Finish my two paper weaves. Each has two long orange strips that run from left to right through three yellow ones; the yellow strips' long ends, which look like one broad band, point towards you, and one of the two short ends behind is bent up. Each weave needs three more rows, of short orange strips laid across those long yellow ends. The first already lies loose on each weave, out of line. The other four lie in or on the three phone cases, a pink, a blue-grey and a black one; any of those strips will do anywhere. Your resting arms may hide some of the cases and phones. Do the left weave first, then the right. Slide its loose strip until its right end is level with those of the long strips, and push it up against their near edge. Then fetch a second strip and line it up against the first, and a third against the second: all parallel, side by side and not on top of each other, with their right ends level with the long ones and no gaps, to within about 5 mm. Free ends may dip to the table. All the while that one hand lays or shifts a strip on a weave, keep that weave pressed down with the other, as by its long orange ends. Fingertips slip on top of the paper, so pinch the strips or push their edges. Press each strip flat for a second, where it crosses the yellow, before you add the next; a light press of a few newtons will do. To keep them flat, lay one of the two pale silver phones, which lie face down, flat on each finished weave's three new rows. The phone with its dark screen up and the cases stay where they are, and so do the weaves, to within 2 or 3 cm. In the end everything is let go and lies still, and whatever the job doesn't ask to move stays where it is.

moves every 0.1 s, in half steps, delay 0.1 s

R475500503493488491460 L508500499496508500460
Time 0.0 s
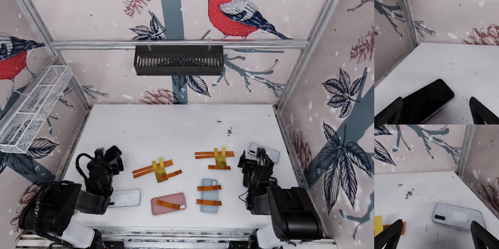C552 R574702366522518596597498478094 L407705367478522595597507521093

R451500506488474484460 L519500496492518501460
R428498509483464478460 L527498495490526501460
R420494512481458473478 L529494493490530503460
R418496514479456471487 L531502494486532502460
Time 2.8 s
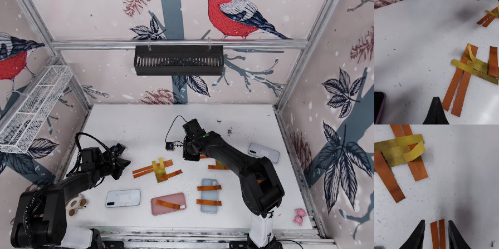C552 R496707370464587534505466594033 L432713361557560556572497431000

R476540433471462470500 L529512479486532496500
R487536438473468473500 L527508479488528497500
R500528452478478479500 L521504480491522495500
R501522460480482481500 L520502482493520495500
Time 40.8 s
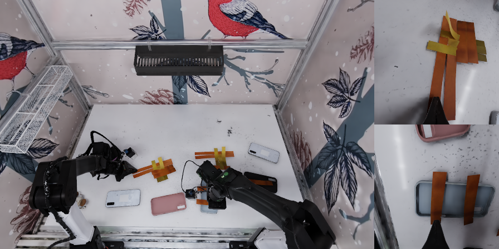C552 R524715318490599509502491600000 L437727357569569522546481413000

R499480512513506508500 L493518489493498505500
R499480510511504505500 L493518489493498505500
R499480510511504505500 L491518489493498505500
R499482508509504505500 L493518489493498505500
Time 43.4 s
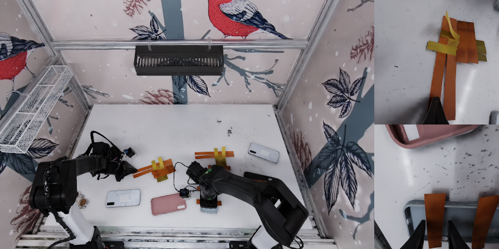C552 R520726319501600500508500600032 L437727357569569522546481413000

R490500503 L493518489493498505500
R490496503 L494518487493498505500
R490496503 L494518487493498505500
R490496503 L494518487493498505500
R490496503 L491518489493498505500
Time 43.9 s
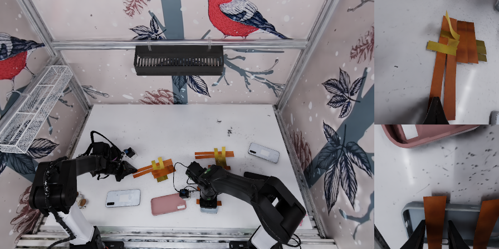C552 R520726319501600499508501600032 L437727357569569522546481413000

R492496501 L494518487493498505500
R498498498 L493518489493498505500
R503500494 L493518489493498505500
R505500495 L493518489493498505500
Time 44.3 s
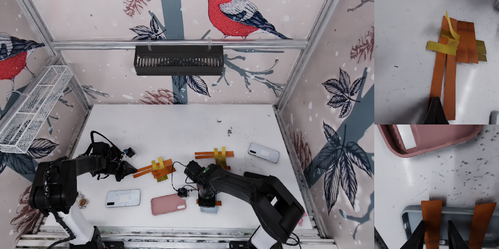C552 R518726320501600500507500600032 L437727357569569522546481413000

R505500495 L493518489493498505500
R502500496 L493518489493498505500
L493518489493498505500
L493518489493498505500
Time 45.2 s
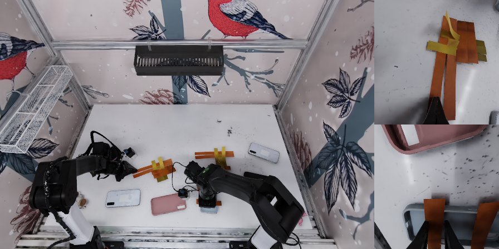C552 R519726320502600499507501600019 L437727357569569522546481413000

R500500500500500500495 L491518489493498505500
R500500500500500500495 L493518489493498505500
R500500500500500500495 L494518487493498505500
R496482503505500507505 L493518489493498505500
R491464509513500512500 L493518489493498505500
R495438505520500521500 L493518489493498505500
R500414500529500528500 L493518489493498505500
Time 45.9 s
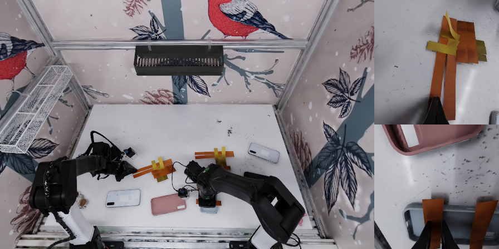C552 R518724320500600501507499600016 L437727357569569522546481413000

R478428511518492518500 L493518489493498505500
R459462521504486502500 L493518489493498505500
R437490535491480489500 L493518489493498505500
R448498530493482489500 L493518489493498505500
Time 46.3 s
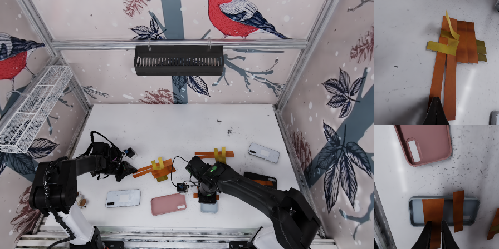C552 R513713323491599509505492600016 L437727357569569522546481413000

R450496528495480491500 L493518489493498505500
R448496530495478491500 L493518489493498505500
R433500538493476491500 L493518489493498505500
R450504528495480493500 L493518489493498505500
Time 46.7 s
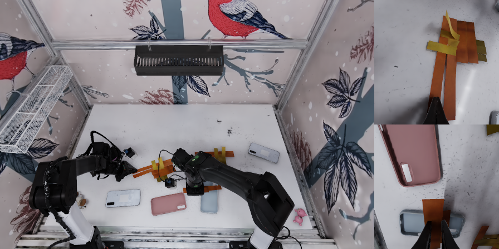C552 R503713330495600505496495600016 L437727357569569522546481413000

R454506527495480493500 L493518489493498505500
R452506526495480491500 L491518489493498505500
R435510538495478493500 L493518489493498505500
R450512526497480494500 L493518489493498505500
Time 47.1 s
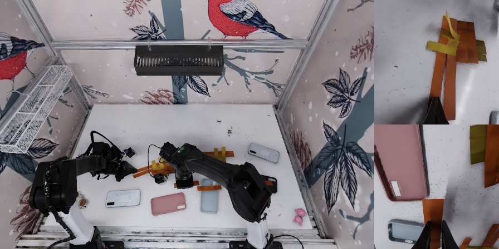C552 R493714336498600502487497599016 L437727357569569522546481413000

R455512523497480494500 L494518487493498505500
R452510526497480496500 L493518489493498505500
R439510537498478498500 L493518489493498505500
R452512526498482498500 L493518489493498505500
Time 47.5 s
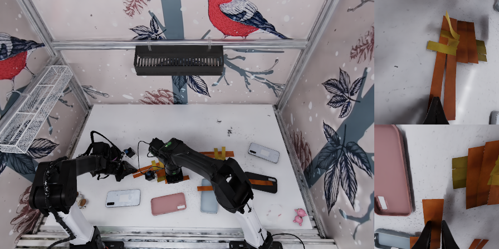C552 R482716342499600502479498598016 L437727357569569522546481413000

R468520514497484494500 L493518489493498505500
R477522509495484493500 L493518489493498505500
R476522511497486496500 L493518489493498505500
R483524510497488496500 L491518489493498505500
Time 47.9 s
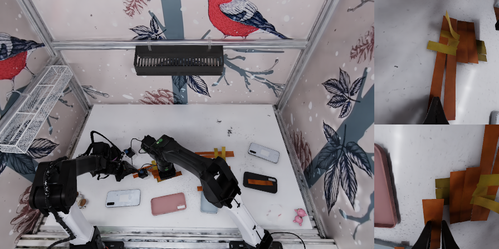C552 R475719347499600501472499596016 L437727357569569522546481413000

R487520506497490496500 L493518489493498505500
R487514504499490496500 L493518489493498505500
R490512503499490496500 L493518489493498505500
R492512501499490496500 L493518489493498505500
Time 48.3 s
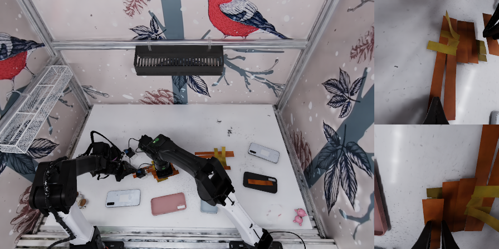C552 R472722349500600500469500595016 L437727357569569522546481413000

R492514503498492498500 L493518489493498505500
R492516503498492498500 L493518489493498505500
R496512501498494498500 L494518487493498505500
R498508500498494498500 L493518489493498505500
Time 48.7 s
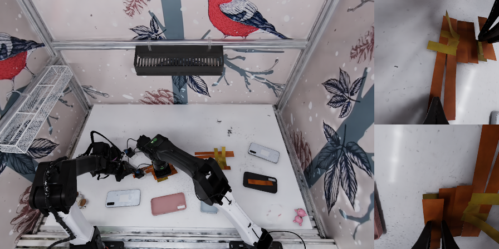C552 R470723350500600500467500594016 L437727357569569522546481413000

R500504498 L493518489493498505500
R500504498 L493518489493498505500
R502504496 L493518489493498505500
R502506496 L493518489493498505500
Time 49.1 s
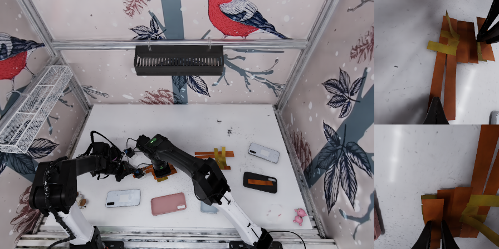C552 R470723350500600500466500594016 L437727357569569522546481413000

R502506496 L493518489493498505500
R502506496 L494518487493498505500
R502506498 L493518489493498505500
R502504498 L491518489493496505500
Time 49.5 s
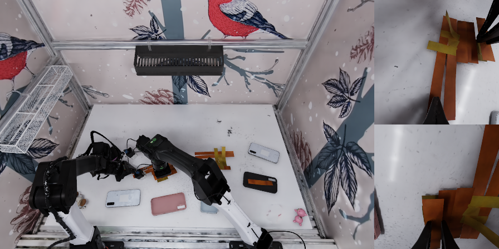C552 R470724350501600500465500594016 L437727357569569522546481413000

L494518487493498505500
L494518487493498505500
L491518489493496505500
L493518489493498505500
R500506498 L494518487493498505500
R498510498 L493518489493498505500
R496514498498500498500 L493518489493498505500
R494516497 L493518489493498505500
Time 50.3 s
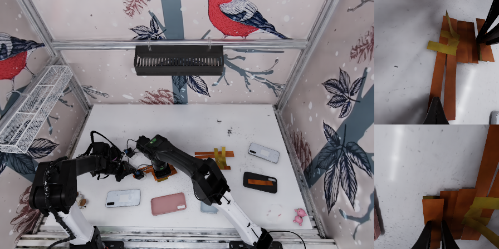C552 R470724350502600499464501593016 L437727357569569522546481413000

R494512499 L493518489493498505500
R494502501 L493518489493498505500
R493494505 L493518489493498505500
R493492505 L493518489493498505500
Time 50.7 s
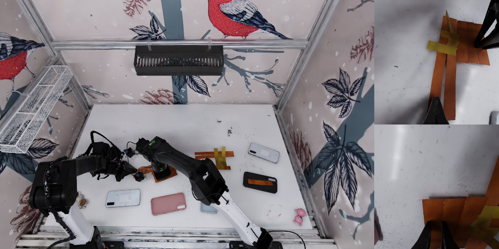C552 R470727349504600498464503593016 L437727357569569522546481413000

R493492505 L493518489493498505500
R493492505 L493518489493498505500
R493492505 L493518489493498505500
R493492505 L493518489493498505500
R493492505 L494518487493498505500
R496494503 L493518489493498505500
L494518487493498505500
L493518489493498505500
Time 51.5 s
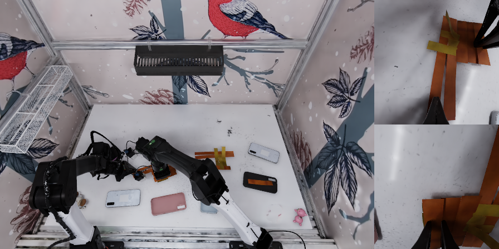C552 R470726349502600499464502593016 L437727357569569522546481413000

L493518489493498505500
R500500500500500500514 L493518489493498505500
R500500500500500500508 L493518489493498505500
L493518489493498505500
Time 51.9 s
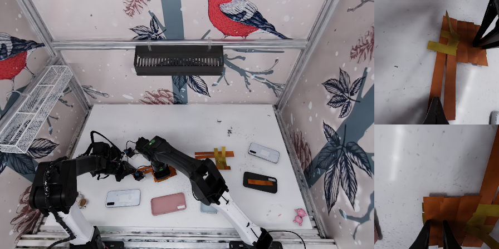C552 R470726349502600499464502593023 L437727357569569522546481413000

L493518489493498505500
L493518489493498505500
L493518489493498505500
L493518489493496505500
L493518489493498505500
L494518487493498505500
L493518489493498505500
L493518489493498505500
L493518489493498505500
L493518489493498505500
L493518489493496505500
L493518489493498505500
R500500500500500500476 L493518489493498505500
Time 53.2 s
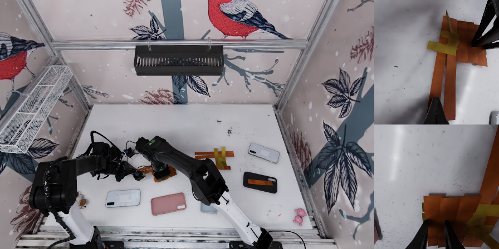C552 R470726349502600499464502593024 L437727357569569522546481413000

R500500500500500500476 L493518489493498505500
R500504498498500498491 L493518489493498505500
R502508498 L493518489493498505500
R504514499 L493518489493498505500
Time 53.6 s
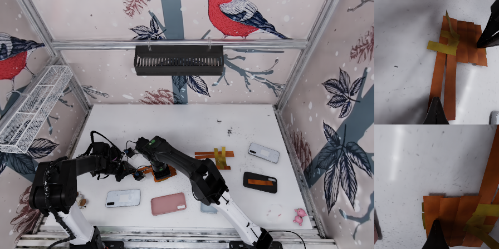C552 R469726349502600499464502593000 L437727357569569522546481413000

R507522495497500496500 L493518489493498505500
R509528493495500493500 L493518489493498505500
R509532493495500493500 L493518489493498505500
R509528493495500493500 L494518487493498505500
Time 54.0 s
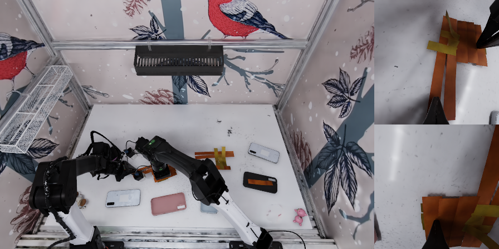C552 R469727350502600499464502593000 L437727357569569522546481413000

R509524495495500493500 L493518489493498505500
R507522495495500493500 L493518489493498505500
R507522493495500493500 L493518489493498505500
R507522493497500496500 L493518489493496505500
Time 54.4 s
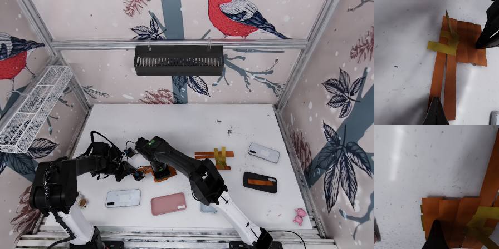C552 R469727349503600498464503593000 L437727357569569522546481413000

R509524495497500496500 L493518489493498505500
R507522495497500496500 L493518489493498505500
R507522495497500496500 L493518489493498505500
R507522493497500496500 L493518489493498505500
R507522495 L493518489493498505500
R507522495 L493518489493498505500
R507522495 L493518489493498505500
R507522495 L494518487493496505500
R507520493 L493518489493498505500
R507520495 L493518489493498505500
R507520495 L493518489493498505500
R507520495 L493518489493498505500
R507520495 L494518487493498505500
R507520495 L493518489493496505500
R507520495 L493518489493498505500
R507520495 L493518489493498505500
R502506496498500498500 L494518487493498505500
R500492500502500500500 L493518489493498505500
R498482502502500502500 L504492499501500494500
R496474503503500504500 L517464506508504485500
R496472503503500504500 L521460509510506481500
R498456502505500507500 L519450512514506484500
R500440500507500509500 L518438516520506484500
R527428495507500509500 L514426504515510494500
R553416492507500509500 L509416493512516503500
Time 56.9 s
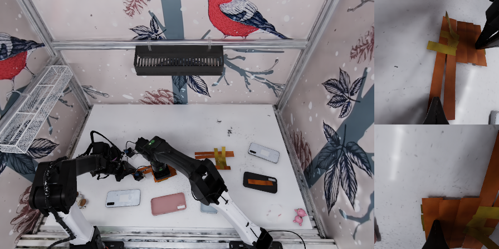C552 R469727349503600498464503593000 L437726357569569522546481413000

R561410495507500509500 L505410493511518507500
R562410518510502513500 L503410492511520509500
R569422531512504514500 L504420480505522511500
R579438530511506511500 L507426475503522512500
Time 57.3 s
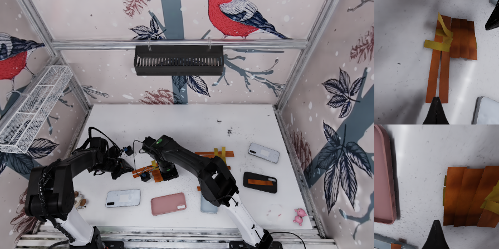C552 R480721346504600497465504594000 L434720355563576516542484411000

R581444530511506511500 L508426471503522512500
R577442530513506512500 L506428468504522513500
R573440531514506514500 L504430470506522513500
R575440529516506514500 L502436468506520515500
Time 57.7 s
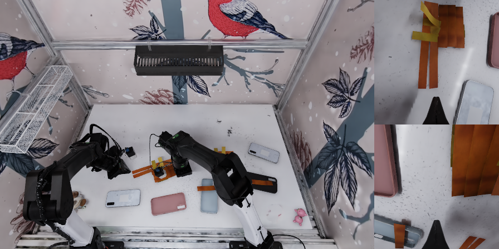C552 R495718348504600497471504595000 L432715349553585506536484408000

R579444530517508512500 L502440468508520515500
R579448528517508512500 L502444468508520513500
R579454530517508512500 L500450468508520513500
R581460528517510510500 L500456470510518515500
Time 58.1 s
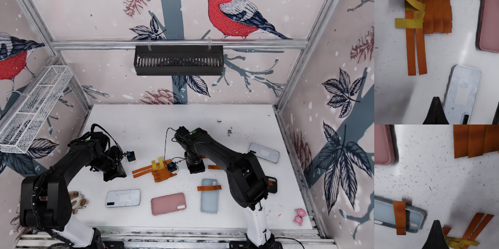C552 R508715351501600499477501597000 L429712342541591498529486405000

R579464528517510508500 L500460470510518515500
R581468528517510508500 L500466468512518516500
R581472528517510508500 L498472466510518515500
R581474528517512506500 L499480462508518513500
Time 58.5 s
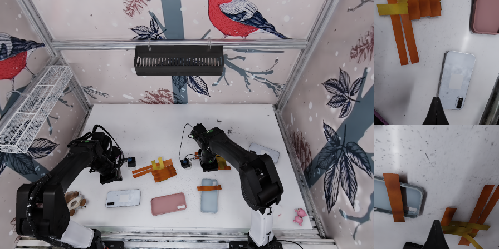C552 R522715353500600501485499599000 L426710337526596496521490403000

R581474530517512506500 L499484462508518513500
R579474530517512506500 L501486462510516513500
R577476528517512506500 L502486464510516513500
R554472523518506504500 L507484477511510505500
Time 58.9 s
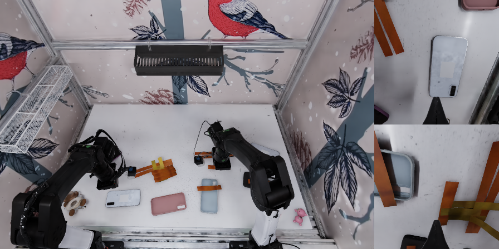C552 R536717356500600503495497600000 L423710330512599494513492401000

R542472521518504504500 L508486483510508503500
R536470521518504504500 L510486487510508501500
R538472519516504504500 L512488485510508499500
R538470517516506504500 L514486488510506497500
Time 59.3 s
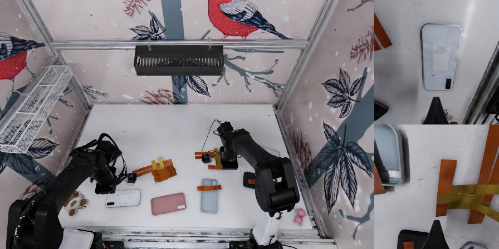C552 R544718357500600506499494600000 L421710326502600494508494401000

R530470516514504504500 L515486490511504495500
R522468515514502502500 L519486494509504493500
R520468515514502502500 L519488494509504491500
R520470515514502502500 L519488494507502491500
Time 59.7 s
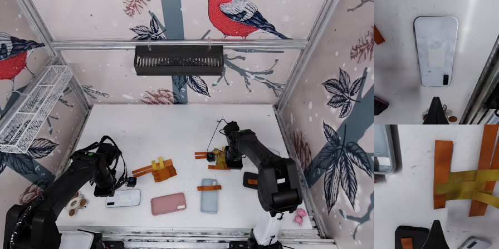C552 R548718358500600507503493600000 L420710324496600495505496400000

R523470513514502502500 L519490492507502489500
R523470513514502502500 L521488494509502489500
R515468512514500502500 L523488497508502487500
R511466511512500501500 L524488501508502487500
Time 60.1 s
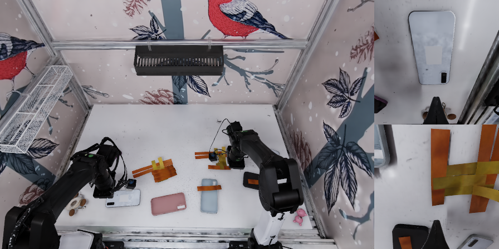C552 R551719359500600508505492600000 L419710323493600496504496400000

R505466511512498501500 L526488503508500485500
R505466509512498501500 L526488503508500485500
R505466509512498501500 L528488503508500485500
R505466509512500501500 L526490503506500485500
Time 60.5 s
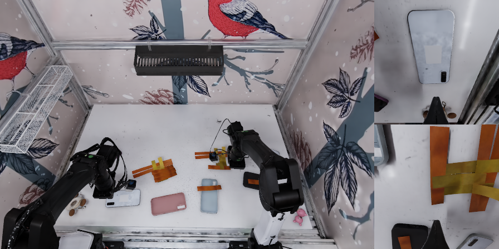C552 R551718359500600508504492600000 L419710323493600497503497400000

R505470509510500501500 L522494503504498486500
R503482506506500501500 L516498502501498490500
R501494504 L510498501501498494500
L504500500
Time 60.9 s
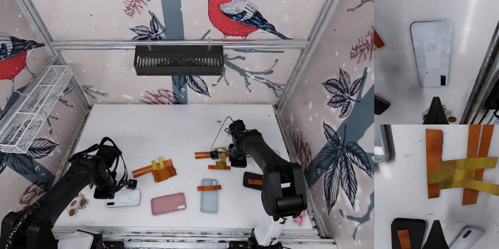C552 R552714360499599513504487599000 L421709323498600498502498400000

hold
hold
hold
hold
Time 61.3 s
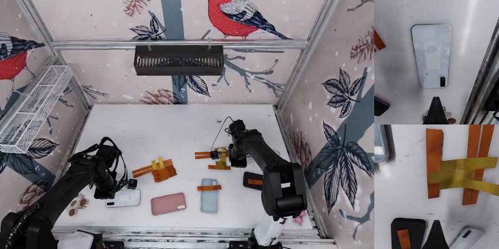C552 R552714360499599513504487599000 L422709323499600498503498400000

L502512502504498499540
L505524505506498499540
L507534505510498497540
L509536511512498497540
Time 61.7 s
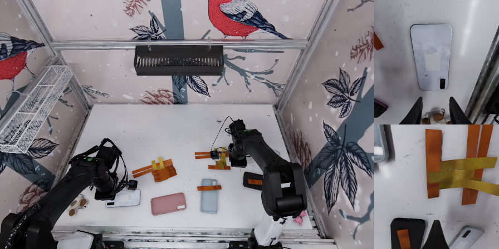C552 R552714360499599513504487599000 L422711322500600499504499400041

L510534517515498496540
L511534522517496496530
L511534522517496496513
L511534522517496496505
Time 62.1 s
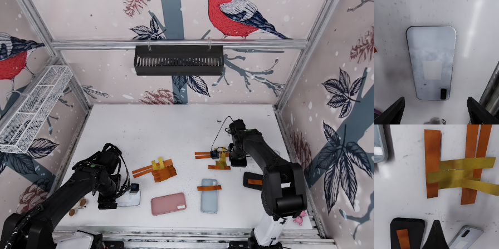C552 R552714360499599514504487599000 L423717322501600503505503400089

L509534521508498497500
L507530521502498500500
L506528517496500501500
L503528510494500503500
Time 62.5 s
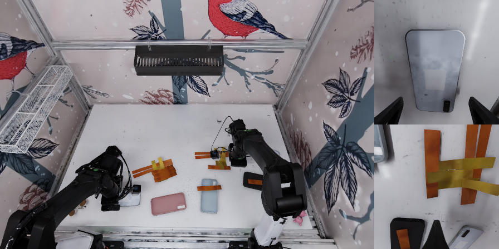C552 R552714361499599514504487599000 L424722323501600506506506400091

L501518508
L501518506496500501500
L501520504494500503500
L500524502492500503500
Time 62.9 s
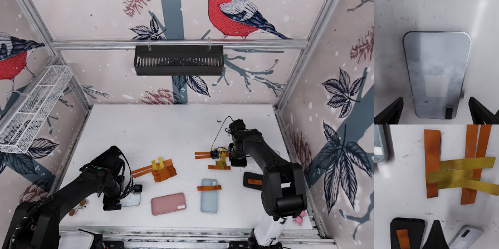C552 R552714361499599514504487599000 L424725324501600503507503400091

L500524502492502503500
L500516504494502501500
L500510504
L500506504
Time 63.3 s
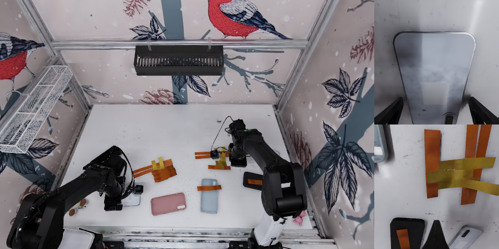C552 R552714360499599513504487599000 L424728324500600499507499400091

L499504506
L499504506
L500504504
L501502506
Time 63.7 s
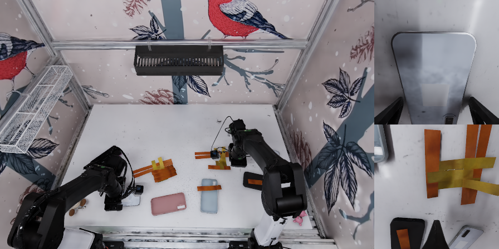C552 R552714360499599513504487599000 L424728324500600499507499400091

L501500504
hold
hold
hold
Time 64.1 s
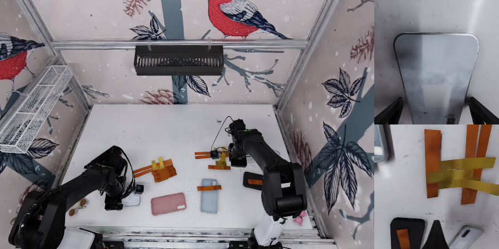C552 R552714360499599513504487599000 L424728324500600499506499400091

hold
L500500500500500502468
L500500500500500502468
L498500500500498502481
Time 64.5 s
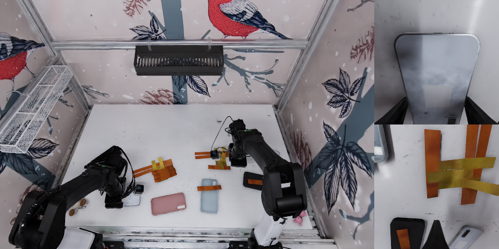C552 R552714360499599513504487599000 L424728324500600499506499400075

L498500498500498502489
L498500498500498502489
L498500498500498502489
L498478500510498497490
L498456500519498494490
L528434518517492496490
L558424533508486497490
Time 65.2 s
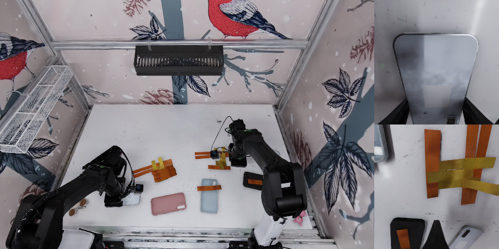C552 R552714360499599513504487599000 L425725325501600503506503400072

L579440544500482500490
L579456548498476500490
L566474536496474501490
L563486532494474503490
